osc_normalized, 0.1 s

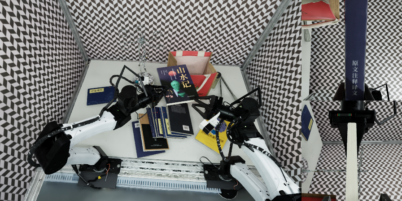R 211 -121 294, 34 94 0, -1 0 100, 46. L 278 8 290, 57 -82 -1, 1 -1 100, 14. Camera -170 45 867, 55 3 -83, 6 -100 0

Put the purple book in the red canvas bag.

[0.020, 0.017, 0.020, 0.004, -0.009, -0.024, 0.00, 0.000, 0.000, 0.000, 0.000, 0.000, 0.000, 1.00]
